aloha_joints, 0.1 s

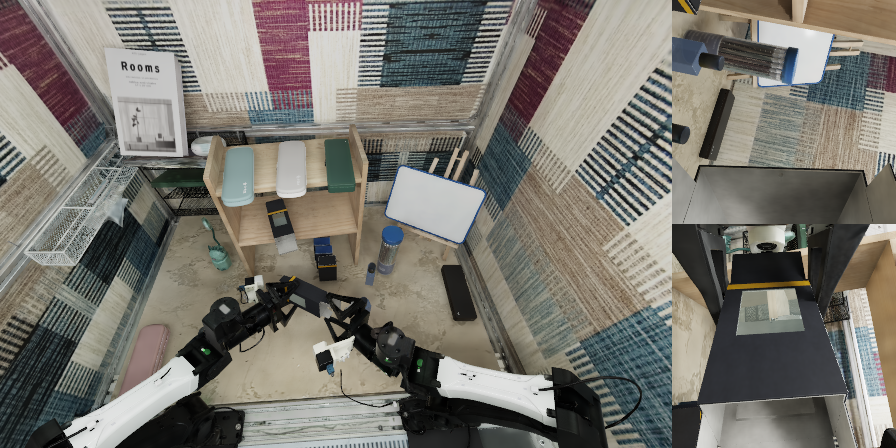R joints 66 51 23 25 20 -79, 196 -32 241, 71 70 -8, 18 -7 98, 92. L joints -38 55 27 20 14 -96, 249 55 235, 59 -79 -15, 21 -3 98, 61. Camera -83 -31 900, 64 -4 -77, -6 -100 0
[-0.665, 0.963, 0.472, 0.351, 0.244, -1.667, 0.66, 1.148, 0.898, 0.397, 0.431, 0.344, -1.387, 1.00]

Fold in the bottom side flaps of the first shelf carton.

[-0.665, 0.963, 0.472, 0.351, 0.244, -1.667, 0.63, 1.153, 0.898, 0.397, 0.435, 0.356, -1.384, 1.00]
